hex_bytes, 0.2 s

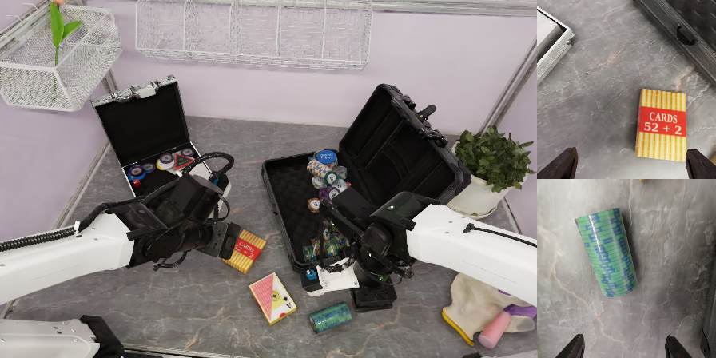R 169 630 267, -3 100 0, -10 -1 100, 60. L -105 612 395, 26 79 56, 92 -2 -40, 81. Camera 721, 0 75 66, 100 0 0

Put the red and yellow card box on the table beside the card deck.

7878287997CB8369245858216EB71D86283876A1D8
